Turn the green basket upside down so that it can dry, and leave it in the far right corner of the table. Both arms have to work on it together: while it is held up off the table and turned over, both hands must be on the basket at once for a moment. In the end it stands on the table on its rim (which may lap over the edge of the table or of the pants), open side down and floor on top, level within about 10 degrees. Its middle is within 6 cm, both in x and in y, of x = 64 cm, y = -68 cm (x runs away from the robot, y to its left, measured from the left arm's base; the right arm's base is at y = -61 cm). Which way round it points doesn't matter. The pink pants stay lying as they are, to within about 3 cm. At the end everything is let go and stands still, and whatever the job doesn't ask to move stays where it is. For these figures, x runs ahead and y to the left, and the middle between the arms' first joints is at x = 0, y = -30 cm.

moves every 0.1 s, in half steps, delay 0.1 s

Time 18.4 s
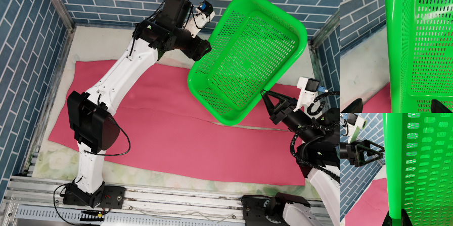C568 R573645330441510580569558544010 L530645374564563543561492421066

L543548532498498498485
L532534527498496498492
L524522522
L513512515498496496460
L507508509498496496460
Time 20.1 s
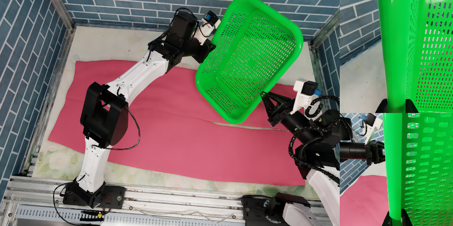C568 R575648330445512583579539547010 L541656382575546548558489419018

R502450502550504456491 L527402514550506454490
R502450500550504456491 L525402512548506452490
R500454500550504454491 L525406510548508452490
R502462500546506454491 L525418508546510452490
R502474500540506452491 L527438506540512452490
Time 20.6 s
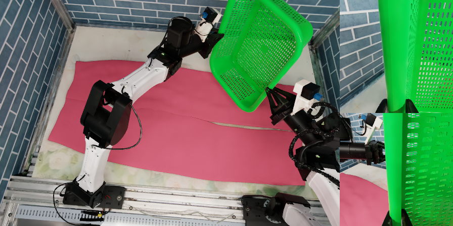C568 R576642331450504587587504549010 L546644385584511552553496415018

R500480498536508455491 L524448504536512453490
R500480498536508453491 L522446502536512453490
R500476498538508455491 L522436500538512455490
R498472496531504465491 L512434495531508463490
R496474494529502467491 L507436491529508467490
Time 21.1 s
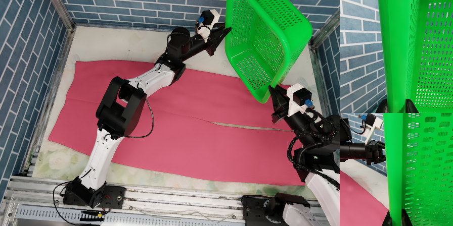C568 R578640332457500590587473542010 L551640388586480546547498412018

R496476494525502470491 L507444491526506472490
R498480496524502472491 L509450493526508472490
R496488496518502476491 L507464493518508478490
R496492496514502479491 L507470493516508479490
R496492496514502477491 L507470493516508479490
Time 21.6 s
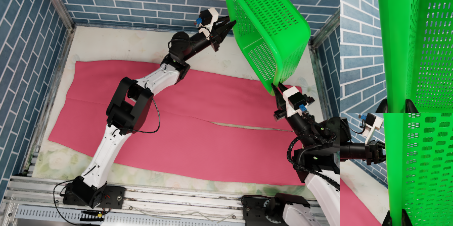C568 R579637332459495591582454535010 L553634389583460540544503410018

R498492496514502477491 L509470493516508479490
R496494496511502483491 L505478492513506485490
R494498497507500489491 L501482492507504491490
R494500497503498494491 L499486492506502496490
R496500496 L501486492
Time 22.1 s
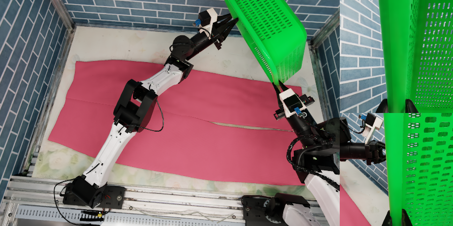C568 R579636332460493591578444530010 L554631389579450535542504409017

R496500496 L503488492
R496502496 L503490494
R496502498 L503492494
R496504498 L504496496
R496506498 L504500496
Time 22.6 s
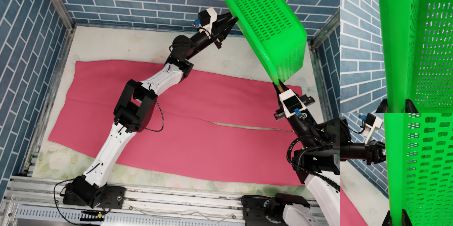C568 R579635332460492591577443529010 L554630388579448534542506410017

R496508500 L504502496
R496508500 L504502498
R496508500 L504502498
R498508500 L504502498
R498508500 L504502498
R498508500 L504502498
R498506500 L504502498
R498506500 L504502498
R498506500 L504502498
R498506500 L504502498500502502529
R498506500 L504502498500502502529
R498506500 L502502498500500500523
R508488501504504502491 L491504513
R510480503506506503491 L483504517498494500500
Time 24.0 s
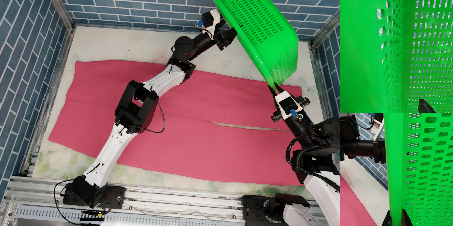C568 R577638332457496590575443533010 L557629386580448530539506408045

R510480501506506503491 L483504517498494500500
R510480501506506501491 L485504517498494500500
R512482503508506499491 L466518505496494502513
R516482505508508495491 L443532493495494506513
R529486514511516483491 L427530486495492510525
R546490524514522471491 L416482477503492506518
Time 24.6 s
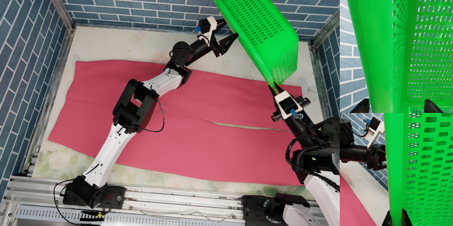C568 R577638332457496590575443533010 L555638386582454534539502408057

R561496535515528461491 L415442467510492503525
R568498542514530455491 L420432461512492505516
R566494546516530450491 L422446463507490511513
R566492548517528446491 L421462467501488516505
R569496552517528444491 L417474471494484523500
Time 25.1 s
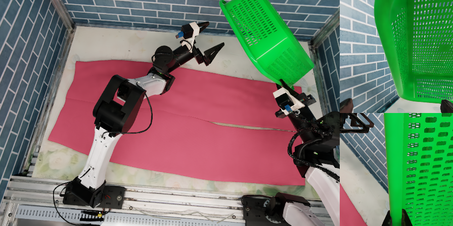C568 R586644338470503595564427522010 L539643381584466542545499411093

R571498556517528444491 L416480475488482527500
R569498558517526446491 L416482477482480530500
R567496558517524446491 L416486479479478532500
R567496558518522448491 L439494487484482525500
R567498558516520450491 L461502495488486519500
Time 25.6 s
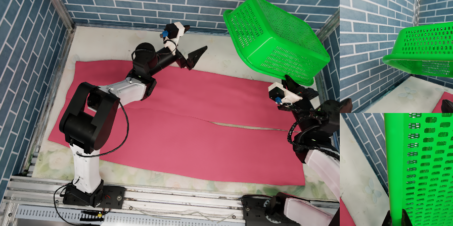C568 R598654348485511598542411517010 L523640376583484553553498415094

R556490549516516458491 L480510504491490513500
R552494550515516461491 L486516503493492509500
R551500552515514461491 L486502501497494506500
R553508558513514461491 L486490499502494502500
R553520558511514465491 L486486499504494502500
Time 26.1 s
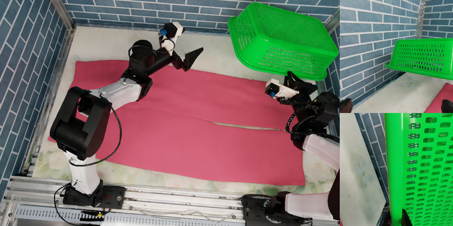C568 R606663357495515599523404516010 L521643375583493556556497417094

R553524554509514467491 L488482499504496500500
R549526554509512469491 L490480499
R544530550510510473491 L494486501
R538534547510508477491 L498496500
R536538543510508479491
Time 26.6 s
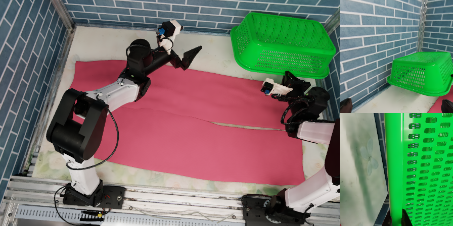C568 R614677366503520598508402520010 L519640375581492558558499418094

R529534538511506483491 L502504500
R525528534511506487491 L502504500
R520514524509504491491 L500504500
R516504519509504493491
R513502513506502496505 L502504500
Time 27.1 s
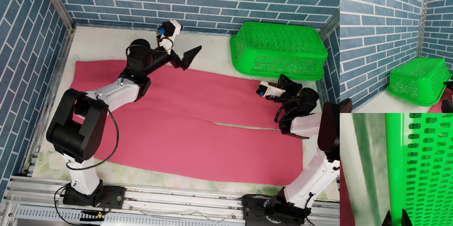C568 R616690371506523597502403523010 L519640375581492558558499418094

R511508511502502496500
R511518507492502499514
R510526503484502499500
R508530501484502501496
R505544494472502502488
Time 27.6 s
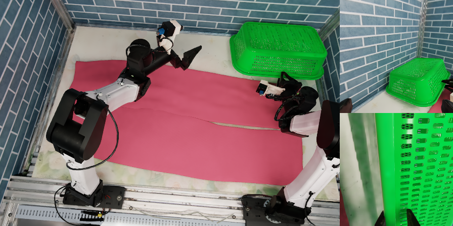C568 R617691373506522597500403522020 L519640375581492558558499418094

R505546490468502503494
R505546490466502503500
R505538488470502503500
R503538486470502503500
R503542484468502503500
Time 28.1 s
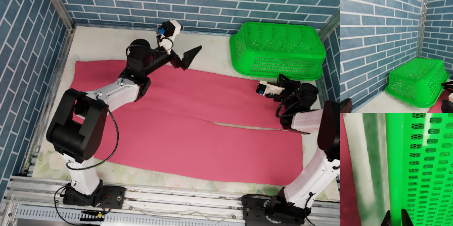C568 R617694373506532595501405532012 L519640375581492558558499418094

R502544482466504503500
R502542482468504503500
R502540482470504503500
R504538480474504502500
R504538480476504502500
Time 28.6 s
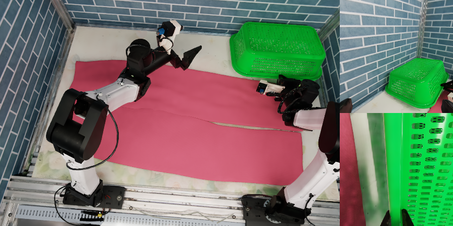C568 R618696373506540592502408540012 L519640375581492558558499418094

R504538478478502502500
R504536480480502502500
R502534480480502502500
R500532482482502502500
R499530484484502501500
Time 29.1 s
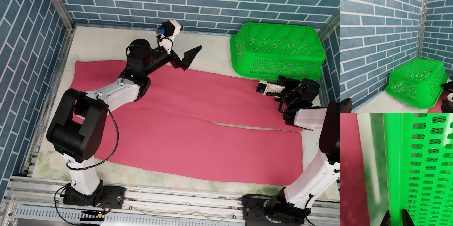C568 R618697373506543590502410543013 L519640375581492558558499418094

R499526486488502501500
R499520490490500501500
R501512494
R500508496
hold
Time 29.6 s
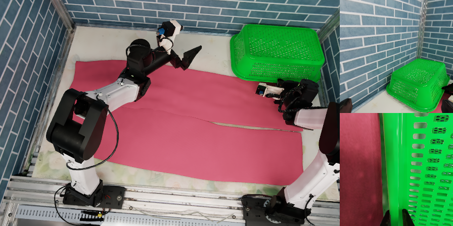C568 R618700371506548587503412548013 L519640375581492558558499418094

hold
hold
hold
hold
R498496500502500500508
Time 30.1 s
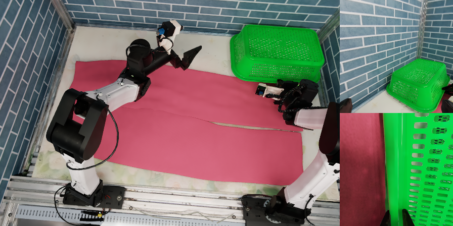C568 R618701371506549587503413549013 L519640375581492558558499418094

R498494498502500500508
R499488490504500500512
R499480484504500502507
R497470464504500502513
R496460452504500502510
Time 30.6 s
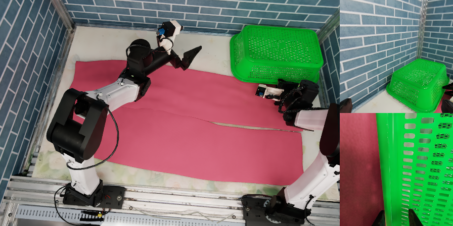C568 R618700369507550586501413550028 L519640375581492558558499418094

R497440436504500502525
R496424432504500502520
R494422434504498504536
R491430441502498504526
R490460453497498506528
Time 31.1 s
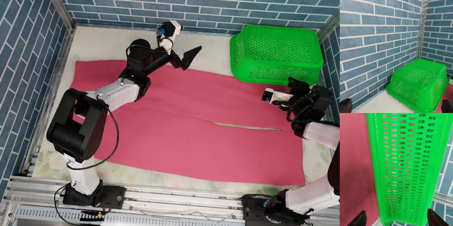C568 R618685357509546588500411546073 L519640375581492558558499418094

R489486465493496509515
R490506479493496509508
R493516485493496507500
R493514491497498506500
R494508495
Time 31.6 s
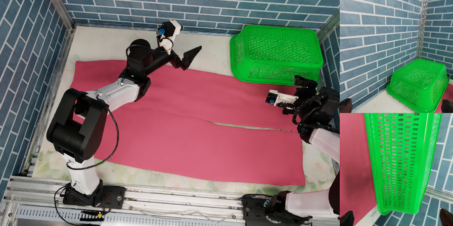C568 R617680352509548587501412548094 L519640375581492558558499418094

R494504497
R494502497
R496502498
hold
R500494502
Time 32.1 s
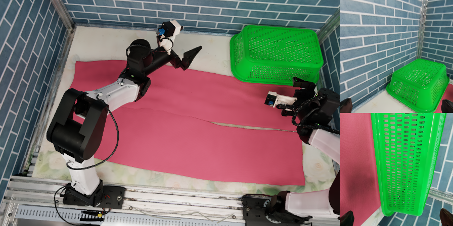C568 R616682351508549587501413549094 L519640375581492558558499418094

R500494502
R500494502
R500494502
R500496502
hold
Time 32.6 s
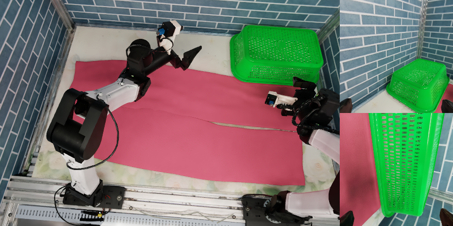C568 R616681352507549587503413549094 L519640375581492558558499418094

hold
hold
hold
hold
hold
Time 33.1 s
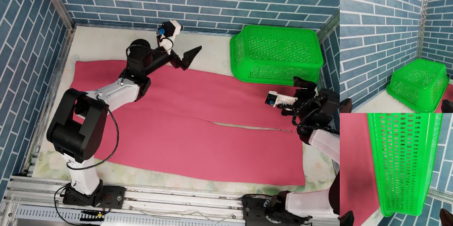C568 R616681352507548587503412548094 L519640375581492558558499418094

hold
hold
hold
hold
hold
